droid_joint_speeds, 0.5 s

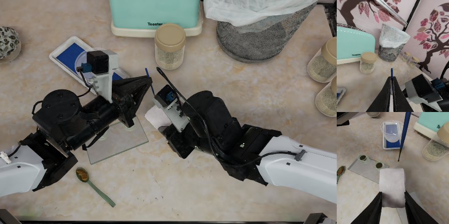R joints 50 85 40 1 0 0, 257 -14 91, 49 55 -68, 75 -66 1, 44. L joints -35 80 24 52 10 -22, 305 41 195, 69 -72 -6, -65 -66 38, 2. Camera -2 1 695, 43 -2 -90, 2 -100 3

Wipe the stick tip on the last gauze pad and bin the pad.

[-0.01, 0.00, -0.01, 0.01, 0.00, 0.00, 0.65, -0.08, 0.03, -0.02, 0.05, -0.05, 0.00, 1.00]
